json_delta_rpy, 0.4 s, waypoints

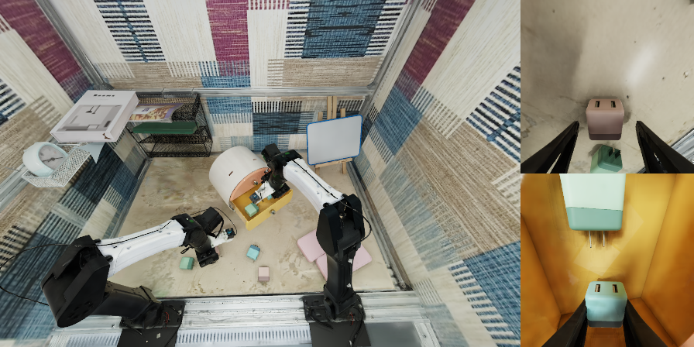R 393 -112 133, 16 16 -97, 78 59 23, 41. L 191 137 27, 1 -6 -100, -91 -41 2, 74. Camera -42 -62 800, 63 -1 -78, -3 -100 -1

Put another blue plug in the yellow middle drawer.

{"right": {"position": {"x": 9.2, "y": -2.3, "z": -13.2}, "rotation": {"roll": 0.9, "pitch": -1.3, "yaw": -0.6}, "grip": 0.32}, "left": {"position": {"x": 4.8, "y": -4.6, "z": -13.9}, "rotation": {"roll": -0.3, "pitch": -0.6, "yaw": 0.5}, "grip": 0.84}}
